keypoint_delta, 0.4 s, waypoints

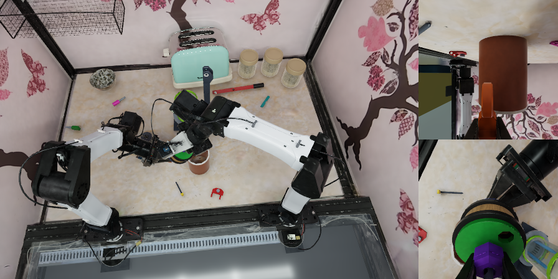R -82 698 334, -41 91 6, -51 -29 81, 27. L -141 808 341, 89 44 -14, 15 1 99, 14. Camera 915, -1 89 45, 100 1 0

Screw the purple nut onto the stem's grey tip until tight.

R500500499476488519516508482 L501498501500495486504495514
